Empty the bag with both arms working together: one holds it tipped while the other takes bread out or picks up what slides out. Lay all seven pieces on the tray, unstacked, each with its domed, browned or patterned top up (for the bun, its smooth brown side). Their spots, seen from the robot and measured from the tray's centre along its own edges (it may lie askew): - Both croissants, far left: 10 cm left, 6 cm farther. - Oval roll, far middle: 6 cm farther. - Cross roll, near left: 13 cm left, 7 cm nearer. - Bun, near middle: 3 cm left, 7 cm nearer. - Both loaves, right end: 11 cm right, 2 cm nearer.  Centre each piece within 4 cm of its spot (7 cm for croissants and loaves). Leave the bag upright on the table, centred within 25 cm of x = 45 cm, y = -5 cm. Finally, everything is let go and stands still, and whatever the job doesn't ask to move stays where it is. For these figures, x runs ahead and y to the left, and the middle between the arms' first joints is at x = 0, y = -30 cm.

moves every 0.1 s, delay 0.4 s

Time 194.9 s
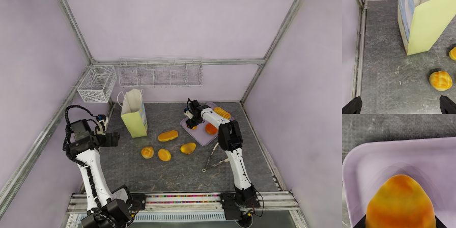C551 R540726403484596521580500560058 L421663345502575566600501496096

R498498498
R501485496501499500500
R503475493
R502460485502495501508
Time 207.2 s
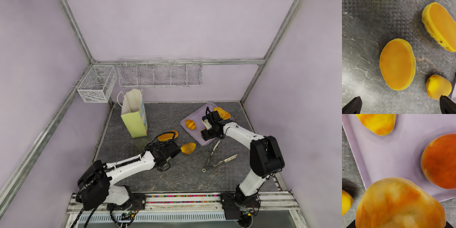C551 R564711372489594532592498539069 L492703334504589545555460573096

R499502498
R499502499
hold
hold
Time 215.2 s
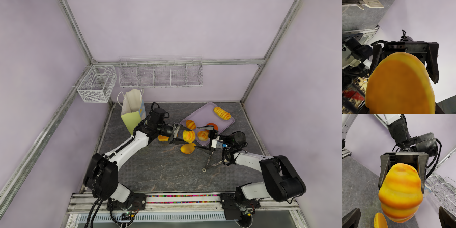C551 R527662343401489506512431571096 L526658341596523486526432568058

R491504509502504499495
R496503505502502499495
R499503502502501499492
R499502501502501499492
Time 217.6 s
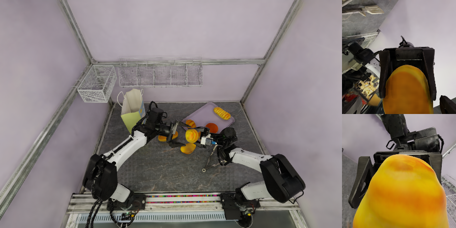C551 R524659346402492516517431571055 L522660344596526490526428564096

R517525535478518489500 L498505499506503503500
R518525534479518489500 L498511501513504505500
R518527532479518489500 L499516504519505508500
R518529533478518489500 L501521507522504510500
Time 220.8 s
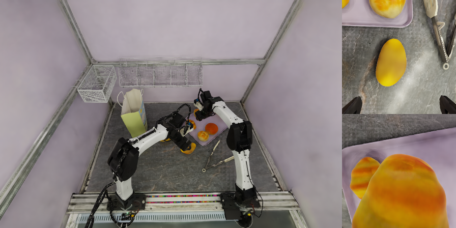C551 R556706406486595528587498550055 L524699351543590508553482417096

R500504499 L499520504505509511500
R498499500 L500518504505508510500
R498497500 L499517504504507509500
R498497500 L499514503503505508500
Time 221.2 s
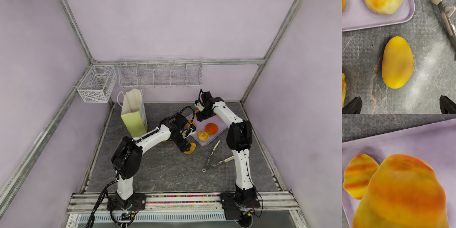C551 R558710406488596524588499547055 L524703352537592511544493411096

R498497500 L498513503501503506500
R498497500 L498512502500501505500
R498498500 L498511501500500504500
R498498500 L499511501499499504500
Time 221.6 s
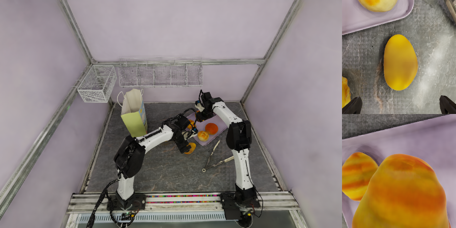C551 R558710406488596524588500547055 L524705353534593512538498408096

R499498500 L499511501499499504500
R499498500 L499510500499499504500
R500498500 L499506500
R500498500
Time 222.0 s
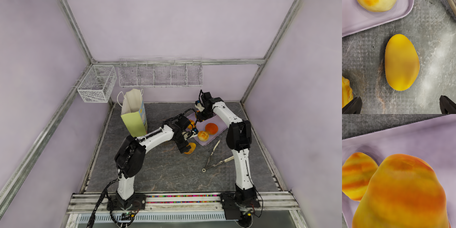C551 R558710406488596524588500547055 L524705353533594513537500407096

R500498500
R499498500
R499498500
hold
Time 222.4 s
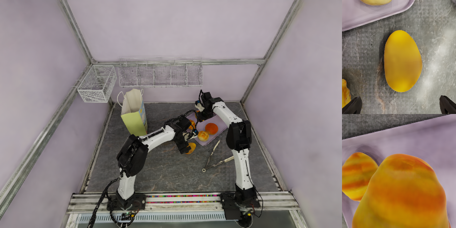C551 R558710406488596524588500547055 L523707353529595512537500407096

hold
hold
hold
hold
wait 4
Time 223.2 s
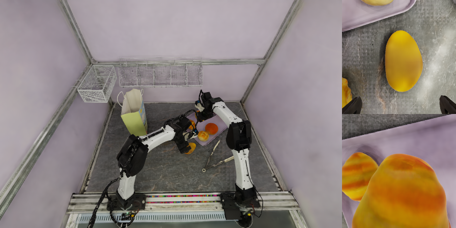C551 R558710406488596524588500547055 L523707353529595512538500407096

hold
R499504505501500500490 L502508500
R497510509 L504515501
R496522513 L508529502500499499500
R495534517 L511540503
R496539515 L509537501
R497548510497500499490 L510534502
R498548506 L511528505
R499541504 L510522506503499498500
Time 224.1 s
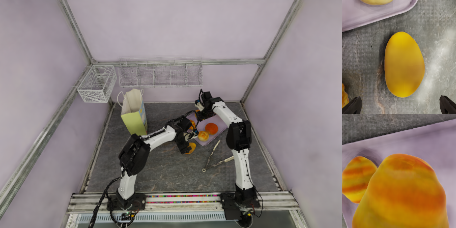C551 R557710408487595527588499547055 L525713354529595512538500408096

R500541500 L506520503
R500536498496500499509 L503513501501499499470
R500531498496500499500 L501508501501499499470
R501527497496500499523 L499506500501499500460
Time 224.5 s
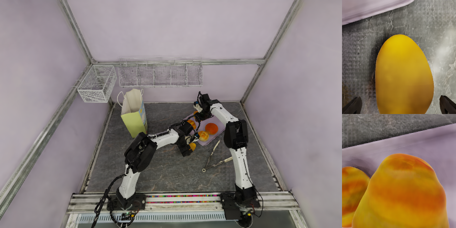C551 R556719411487595528588499547055 L528723354529595511538499408096

R501525496496500499523 L499505499501500500462
R502524495495500499513 L498505499500500500470
R502522493495500499500 L498505499500500500469
R504508489495500500500 L498504498500500501469
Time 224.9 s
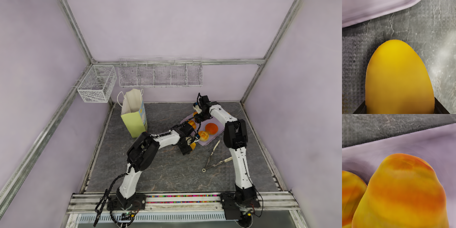C551 R556721412486595529588498547065 L529725355530595512539500408060

R505494486496501501500 L498503498
R505477482497504506509 L496491498501501500490
R505460479498507511509 L495480497503502499490
R501449478500510517515 L493462497506504497490
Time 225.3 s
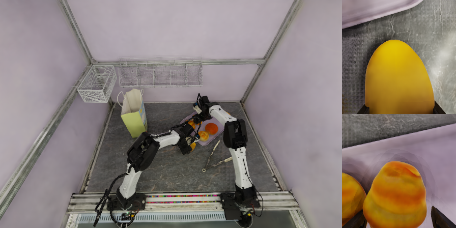C551 R556723412486595528588499547077 L529725355530594513539500408060

R498448478501512520511 L491444496510507494490
R492458476500513523506 L493437499515510491490
R486466475500513524500 L494438501518512488490
R483470476499512525500 L496448502520513487490
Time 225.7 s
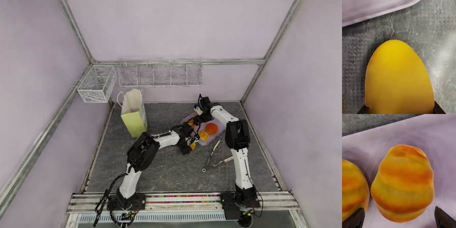C551 R556717406480595526590507543091 L528725354530594513539501408060

R482467478499512526500 L497456504521514486490
R481463480499512527500 L499457506522515485490
R481462479498511527500 L502453508524515483490
R482462477497510528500 L504449509525516481490
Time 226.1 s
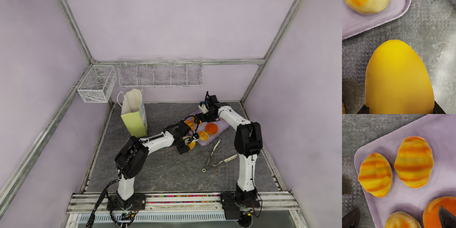C551 R553706396465589527591527531096 L525710351538590522530510405060

R482463477496509528500 L505448509526516481490
R482464476495508528500 L505448509526517481490
R481464476494506528500 L506447508526517481490
R481463475493504527500 L505447506527517481490
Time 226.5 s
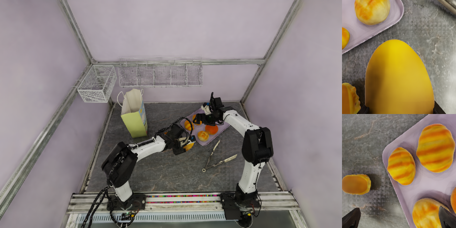C551 R547696387445578530584552518096 L521704350551580531519524405060

R481464474492503527500 L505446505527517480490
R481464473491502527500 L504446503528517480490
R480465471490500527500 L504444504528517480490
R479465470488498526500 L504444502528518480490
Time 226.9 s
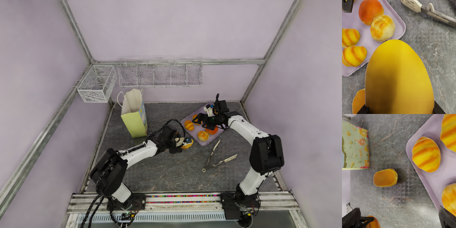C551 R543688379432567529571570508096 L520698350563569536511537408060

R479464469488496525500 L504443501529518480490
R479465467487494525500 L503443499529518481490
R477465464486493524500 L501444498529518481490
R477466463485491523500 L500443497530518481490
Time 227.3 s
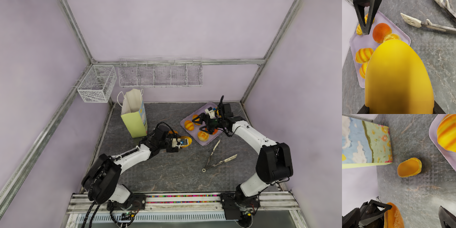C551 R538679370418552526553585496096 L518691351576553538506552415060

R478466463484489521500 L499444495530518481490
R484474474489491516500 L501452494525515485490
R486476474489490514500 L500453493525515485490
R486477472489490514500 L498455493525515485490
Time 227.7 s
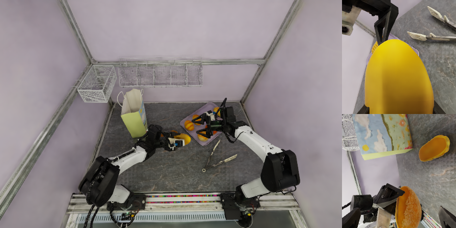C551 R531668359407533515531593482096 L517682351588532535504568427060

R487479473490490512500 L495458493525515485490
R489482478493492510500 L495463493524515486490
R493485486497494508500 L496467492522513488490
R496491492499496505500 L497469492520512489490
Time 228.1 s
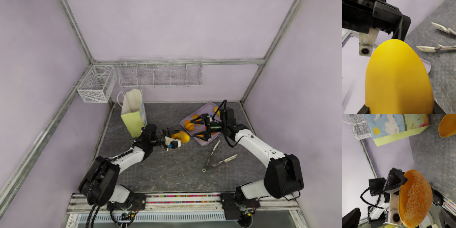C551 R528663353403523505521594472096 L517674350594517529505578438060

R497494495500497503500 L496471492517510490490
R498495496502498502500 L495473493516509491490
R498496496502498502500 L495475494514508492490
R498496497503498502500 L495477495513507493490
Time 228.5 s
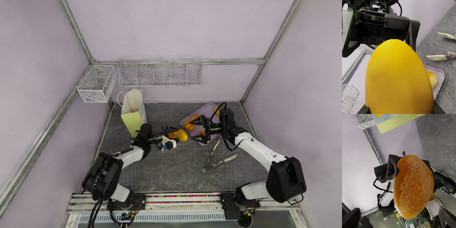C551 R525659348401515499515593466096 L516669350598503521508587451060

R498497496503498501500 L495479495512507493490
R499498497503498501500 L496481497510505495490
R500499498 L496483498508503496490
L497484499506502497490
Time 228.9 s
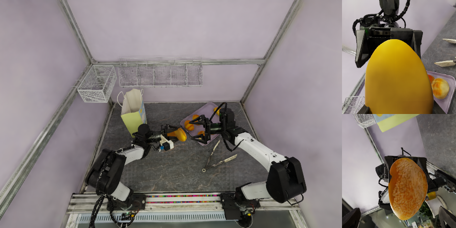C551 R525658348401514498514593465096 L515665349599494513511591460060

L497486500505501498490
L497488501504500498490
L497489502503500498490
L498489502503500498490
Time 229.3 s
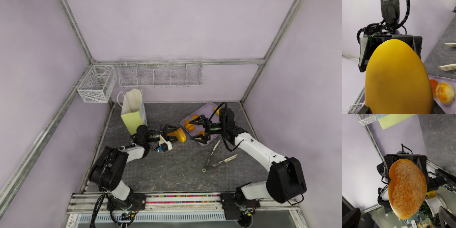C551 R525657347401513497514593466096 L515663347599491508512593464060

L499490502
L500493501
L500497501
hold
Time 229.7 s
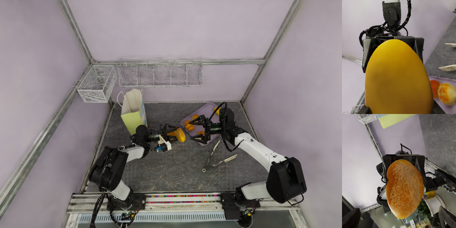C551 R525657347401513496514594468096 L514662347599490508512593465060

hold
R494501498 L500500500500500500506
R488501496
R475501492499501499500
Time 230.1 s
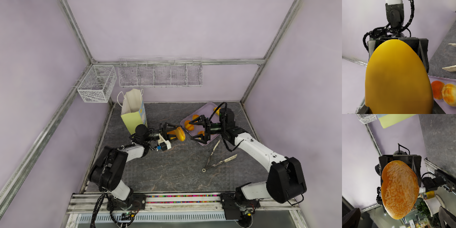C551 R525657347401513496514594468096 L514660348599489508513593467060

R466500491498502499500
R464499492498504499500
R467498496499505499500
R475498502499507500500
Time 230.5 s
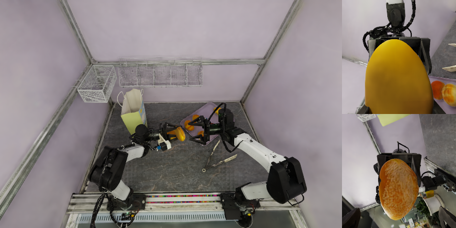C551 R520658343401513493515594469096 L514660348599489508513593467060

R482499505499507500500
R489501508499507500495
R493502509498506499495
R495503509498505499492
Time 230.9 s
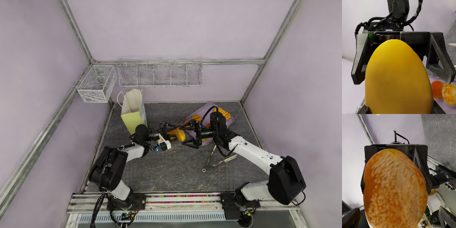C551 R510657338401514492516594469096 L514660348599489508513593467060

R496502508498504499492
R496502507498503499492
R496502506498503500492
R496502506498503500492
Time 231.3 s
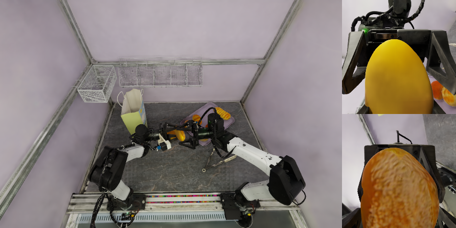C551 R509657339401514494515594469090 L514660348599489508513593467060

R496502506499502500492
R497503505499502499492
R498502503499501499492
R499499501500501500492
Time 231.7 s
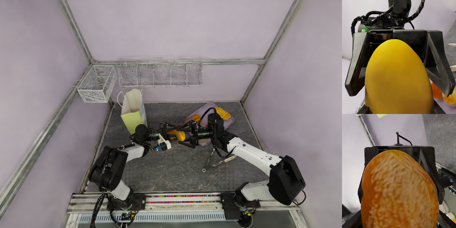C551 R508657339401514495514594468077 L514660348599489508513593467060

R500499501500500500492
R500499500500500500492 L500500500500499500514
R500499500500500500492 L500500500500499500506
R501499501500500500492 L500500500500500500532
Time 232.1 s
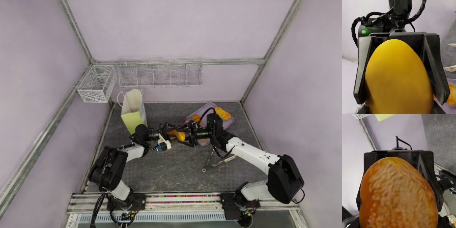C551 R508658340401514497514594468065 L514660348599489507513593467060

R502499501500500499492 L500500500500500500526
R510500505502499496495 L496500498499499501516
R518500509504499493495 L492500497498498502500
R527503517508497489506 L483502494495496505500
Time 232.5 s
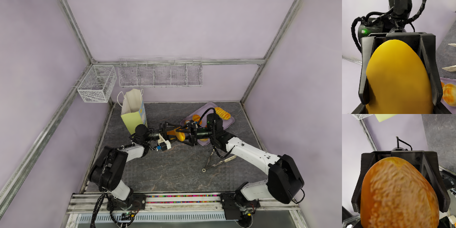C551 R508658340401514497514593467058 L514660348599489508513593467080

R534509522510496485500 L476506492492494507500
R526513514507495487500 L481511492491495507500
R525521511506494485500 L488519497487495509495
R525525511506493483500 L493527502483494512495
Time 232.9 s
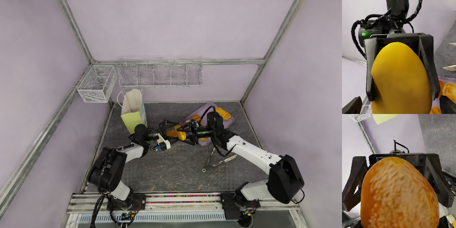C551 R511657344402520499519593470058 L512658348599489510513594467096

R522520512506493485500 L493527504484493511500
R526520518508494484500 L494525508484491512500
R528523517508494483500 L495523511484491513500
R524521515507495485500 L497520511486492511500
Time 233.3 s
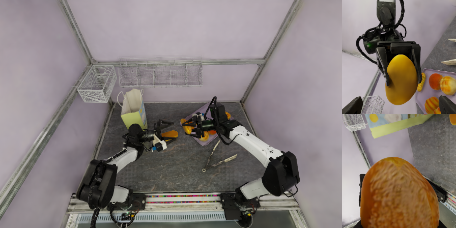C551 R519661354407536500535591479058 L506659346598498517509591461091

R526523517507495484500 L496520510486491512500
R528523518507495482500 L496522509485491513500
R525519518507496484500 L497518508487492511500
R527521519507496483500 L497517508487491512500
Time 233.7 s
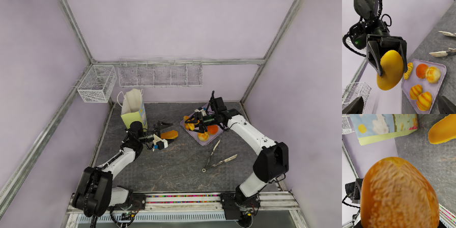C551 R525666362412548501547587487058 L505663349596509525505587451091

R529524519506496483500 L497520507486491512500
R525521518506496484500 L498518505488493511500
R528523521506496484500 L498518506488493512500
R528524521506496483500 L498521507486492512500
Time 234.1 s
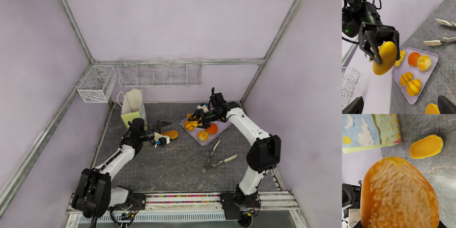C551 R531672369421561504561579495058 L503668353592522533502580440091

R526521520506496484500 L499521506487493511500
R528523521506497483500 L498523506486492512500
R529524522506497483500 L498524507484491512500
R527522521505497484500 L499521506486492511500
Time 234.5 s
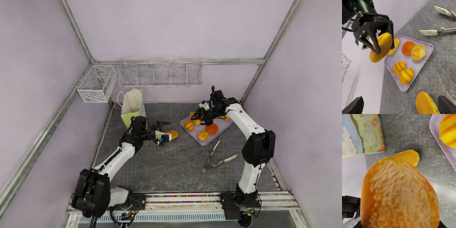C551 R539679380433573508574567504058 L502671357585537539500573431091

R528524523506497484500 L498521507485492511500
R529525523506497483500 L497523506484491511500
R527523521505497484500 L497521505485492510500
R528523525506497483500 L497521505485492511500
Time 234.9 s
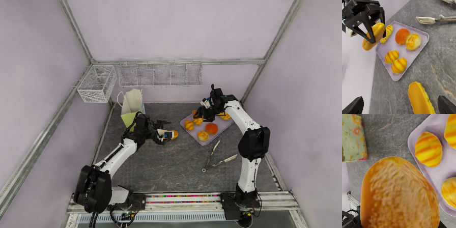C551 R544684387443581513582556510058 L502676360577549541499565424091

R530524527507497483500 L497522505485491511500
R528523524507497484500 L498520504486492510500
R529525526507497484500 L498521503485491511500
R530525529508497483500 L497522504485491511500
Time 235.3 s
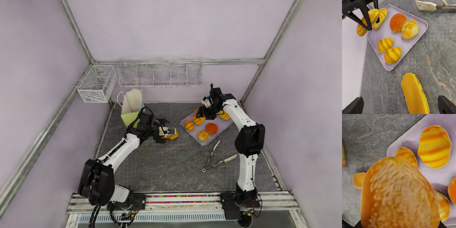C551 R552692396458589519591539516058 L500681363567562541501554416091

R527522530508497484500 L498520504486492511500
R529523530509497483500 L496523504485491511500
R530524531509497483500 L495524503483490512500
R526520527508498485500 L496521502485491511500
